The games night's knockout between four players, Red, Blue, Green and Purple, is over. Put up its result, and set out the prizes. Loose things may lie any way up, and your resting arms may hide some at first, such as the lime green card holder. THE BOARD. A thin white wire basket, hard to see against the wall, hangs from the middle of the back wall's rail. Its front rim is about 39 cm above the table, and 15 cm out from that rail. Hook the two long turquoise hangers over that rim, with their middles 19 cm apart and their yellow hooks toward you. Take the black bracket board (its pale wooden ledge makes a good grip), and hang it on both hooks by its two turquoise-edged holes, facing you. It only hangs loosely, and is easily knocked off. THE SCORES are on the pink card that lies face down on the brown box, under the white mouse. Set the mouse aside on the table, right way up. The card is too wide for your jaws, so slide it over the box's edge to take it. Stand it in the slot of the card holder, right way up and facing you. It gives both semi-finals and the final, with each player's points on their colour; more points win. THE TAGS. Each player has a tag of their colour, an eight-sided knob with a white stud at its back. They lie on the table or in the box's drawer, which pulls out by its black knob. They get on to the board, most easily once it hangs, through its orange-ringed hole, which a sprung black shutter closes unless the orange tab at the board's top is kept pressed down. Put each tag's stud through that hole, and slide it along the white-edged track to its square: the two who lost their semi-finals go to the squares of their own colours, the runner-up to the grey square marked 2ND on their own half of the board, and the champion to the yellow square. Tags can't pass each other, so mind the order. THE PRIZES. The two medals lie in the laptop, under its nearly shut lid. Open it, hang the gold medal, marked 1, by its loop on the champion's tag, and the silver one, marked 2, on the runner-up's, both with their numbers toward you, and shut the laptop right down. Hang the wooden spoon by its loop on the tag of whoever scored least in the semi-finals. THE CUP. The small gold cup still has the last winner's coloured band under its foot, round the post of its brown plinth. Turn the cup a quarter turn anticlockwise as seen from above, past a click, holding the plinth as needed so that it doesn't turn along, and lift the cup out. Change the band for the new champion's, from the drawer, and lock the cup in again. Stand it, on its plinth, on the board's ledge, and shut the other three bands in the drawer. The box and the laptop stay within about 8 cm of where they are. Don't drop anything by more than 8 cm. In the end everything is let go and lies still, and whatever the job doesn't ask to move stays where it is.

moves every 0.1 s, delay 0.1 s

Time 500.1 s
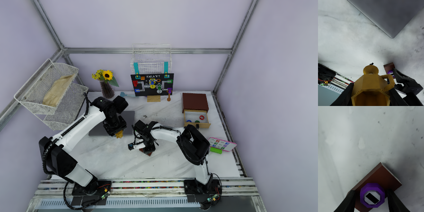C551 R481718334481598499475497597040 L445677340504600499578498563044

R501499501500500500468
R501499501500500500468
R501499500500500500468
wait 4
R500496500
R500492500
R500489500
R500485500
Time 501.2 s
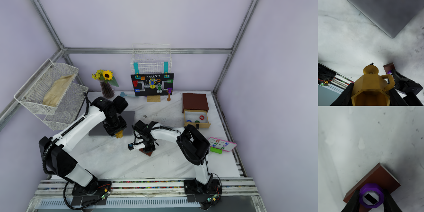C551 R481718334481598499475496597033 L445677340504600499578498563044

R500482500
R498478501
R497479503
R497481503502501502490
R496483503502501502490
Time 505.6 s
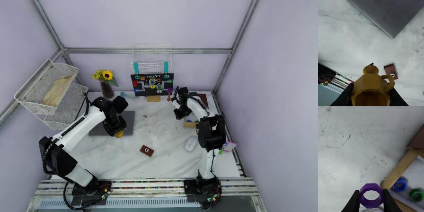C551 R546700385495598517593498538033 L445677340504600499578498563044

R568502528500536498490
R561502526501532498490
R554502522501528498490
R541502518501521497490
R533501517501516497490
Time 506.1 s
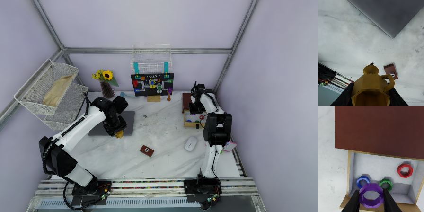C551 R569700392502598519600499497033 L445677340504600499578498563044

R521502512500510497490
R513502508500505498490
R508503504500503498490
R506503503500502497490
R506503504500501497490
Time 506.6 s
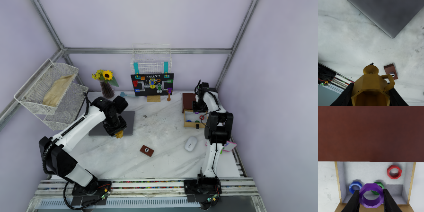C551 R573700394503598519600498490033 L445677340504600499578498563044

R506503503
R505502503
R504502503
R503500503
R502499502
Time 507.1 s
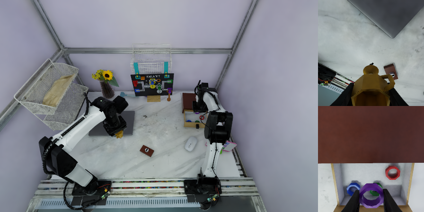C551 R574701394506598518599496490033 L445677340504600499578498563044

R501499501
hold
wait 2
R500510501
R500520502
R500530501
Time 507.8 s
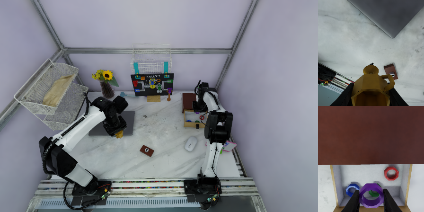C551 R574702396506598519599496489033 L445677340504600499578498563044

R499535498
R499529499
R500523501
R500519501
R499519499
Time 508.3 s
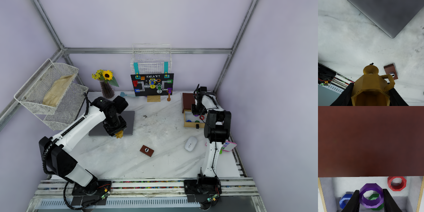C551 R574711396506598519599496489033 L445677340504600499578498563044

R499518498
R499517498
R499516498
R499516496
R499517495
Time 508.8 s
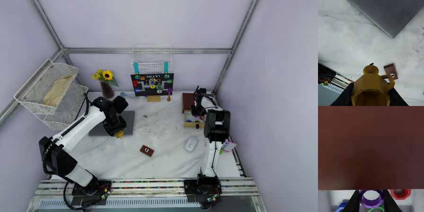C551 R574714396506598520599496489033 L445677340504600499578498563044

R499517495
R499514496
R499511496
R499508495
R499507495
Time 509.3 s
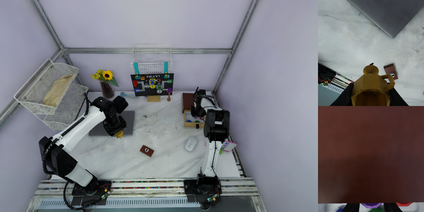C551 R574717396506598520599496489033 L445677340504600499578498563044

R499508494
R499508494
R499507495
R499503497
hold
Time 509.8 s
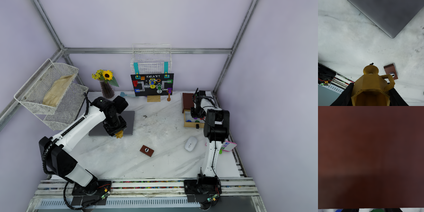C551 R574719395506598518599496489033 L445677340504600499578498563044

R499501500500500500514
R499500500500500500511
R499500500500500500510
hold
hold
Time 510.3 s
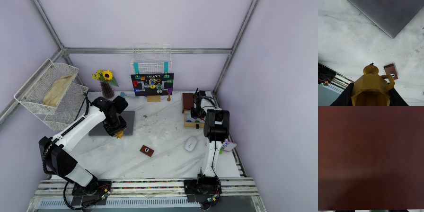C551 R574719395506598518599496489044 L445677340504600499578498563044

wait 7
R499490496498512503500
R497481492496524506500
R493477488494542509488
R490474487494555511488
R485477486494559510487
R482479484493559510492
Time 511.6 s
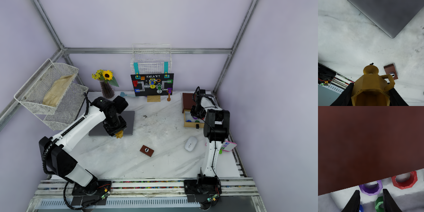C551 R572715390504600509585501447029 L445677340504600499578498563044

R480479485494558508488
R481479486495558507492
R482480486496558505488
R482480487496558504492
R482481492498552503492
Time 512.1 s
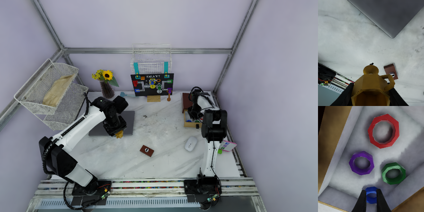C551 R563714384500600498532498405010 L445677340504600499578498563044

R483483497500546502500
R487492496500534501494
R492501493498524501500
R496500493498514500500
R498499494499508500500
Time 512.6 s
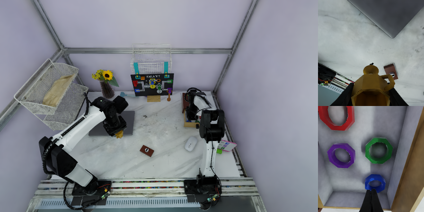C551 R558714382498600496493496400000 L445677340504600499578498563044

R498496496500505500500
R498495497
R498494498
R498493498
R499493498
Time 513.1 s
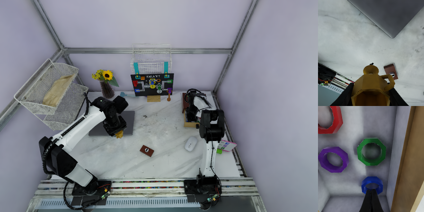C551 R557715381498600495489495401000 L445677340504600499578498563044

R499494498
R500494498
R500494498
R500495498
R500497499
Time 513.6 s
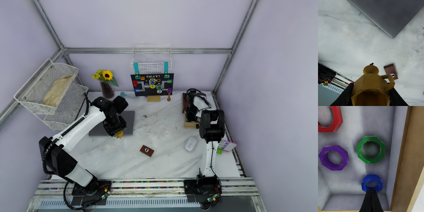C551 R557714381498600496489496401000 L445677340504600499578498563044

hold
hold
hold
R500506501
R500511501
R500515501
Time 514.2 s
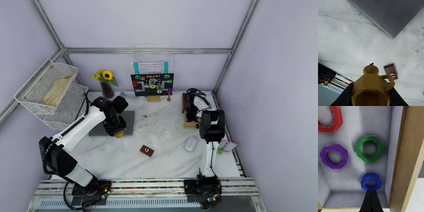C551 R557713381498600495489495401000 L445677340504600499578498563044

R500518502
R500514505
R500511505
R504509511
R509509515
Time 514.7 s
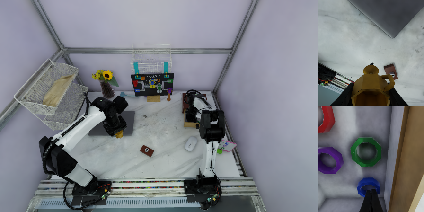C551 R557716380498600496489495401000 L445677340504600499578498563044

R513510519
R515511522
R514512514
R509505506497499500500
R504497500497498500500
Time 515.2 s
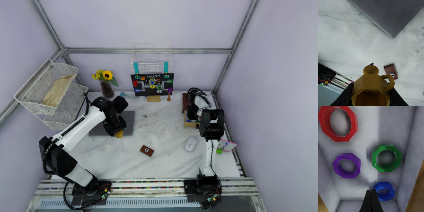C551 R560716386498600498488498401000 L445677340504600499578498563044

R502492500498498500500
R501491500
R502494501498499500540
R502496503499499500540
R503499504500499500530
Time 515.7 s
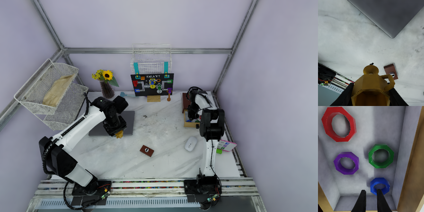C551 R560712385498600496488495401039 L445677340504600499578498563044

R502502503500499500506
R502503503
R502502503
R502502503
R501502503
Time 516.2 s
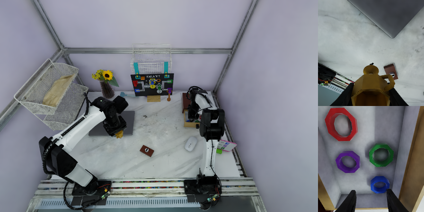C551 R560712385498600496489496401045 L445677340504600499578498563044

R501503503
R501504501
R501505500
R501505500
R501503500
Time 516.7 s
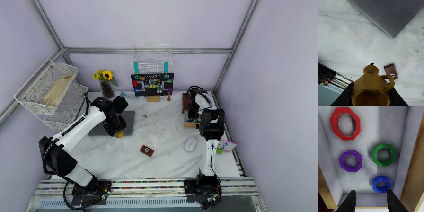C551 R560712386498600496489496401045 L445677339504600499578498563044

hold
hold
hold
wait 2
R497501496500500500480
R494503492500499500480
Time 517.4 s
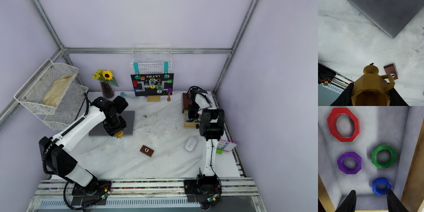C551 R560713386498600495489495401036 L445677339504600499578498563044

R491504488500499500472
R490504486500498500482
R490501491502499500485
R491497496504499500495
R492502497504499500500
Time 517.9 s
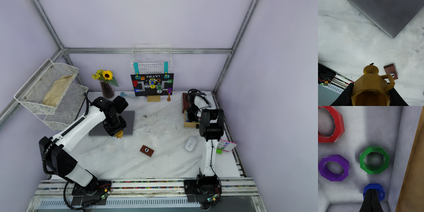C551 R559717382498600493490493401000 L445677339504600499578498563044

R494506497503500500500
R494505497
R494505497
R498505502
R502506508
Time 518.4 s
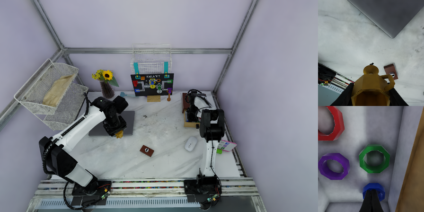C551 R559717382498600495490495401000 L445677339504600499578498563044

R506506513
R508507517
R507507510
R504500501
R499491494
